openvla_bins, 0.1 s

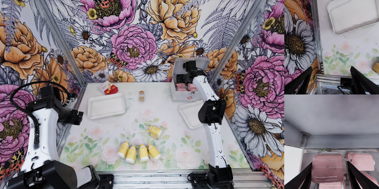R 317 -113 972, -1 1 100, 100 0 1, 77. L -373 129 648, -15 37 92, 98 15 9, 93. Camera 798, 0 -65 -76

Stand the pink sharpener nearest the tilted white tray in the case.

128 130 130 128 128 128 163 128 128 128 128 128 128 255
